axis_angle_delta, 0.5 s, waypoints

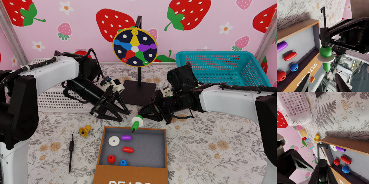R 342 -12 122, 14 79 -60, -36 -52 -77, 14. L 311 57 153, -33 -80 -51, -2 -53 85, 43. Camera -119 0 714, 69 1 -73, 1 -100 0

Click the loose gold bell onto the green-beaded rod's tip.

right position: -0.1 -0.1 -0.2; rotation: -0.97 -0.02 0.25 0.3; gripper: 0.0
left position: 2.5 8.8 -3.4; rotation: 0.86 -0.39 -0.34 38.9; gripper: 4.4
